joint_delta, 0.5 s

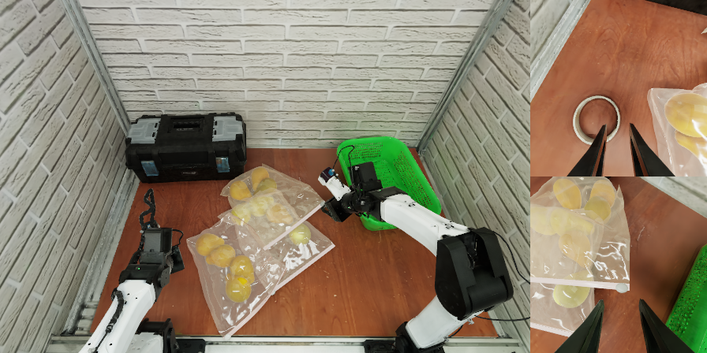R joints 17 95 64 -24 -14 -20, 391 -149 115, 46 38 -80, 65 -76 1, 46. L joints 0 51 24 -28 -13 -18, 233 340 71, 54 22 -81, 38 -93 -1, 28. Camera -126 51 887, 63 0 -77, 1 -100 0

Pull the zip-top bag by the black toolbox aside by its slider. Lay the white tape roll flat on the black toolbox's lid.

R497509519481480489499 L500500500500500500501
